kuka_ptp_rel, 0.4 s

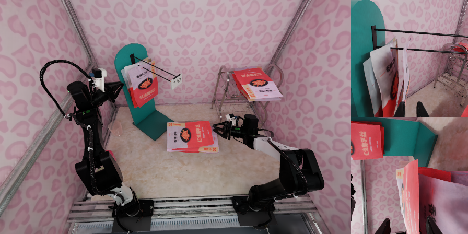R joints 2 84 42 15 -60 60, 354 -150 191, 42 87 -24, -2 -26 -97, 37. L joints 25 90 88 7 67 -9, 439 339 449, 75 -66 3, -66 -75 8, 14. Camera -145 95 870, 66 -2 -75, -3 -100 0

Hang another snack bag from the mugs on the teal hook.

R: PTP_REL {A1 -0.10, A2 0.16, A3 0.22, A4 -0.45, A5 -0.31, A6 -0.31}
R: GRIP(35.8)
L: GRIP(13.8)
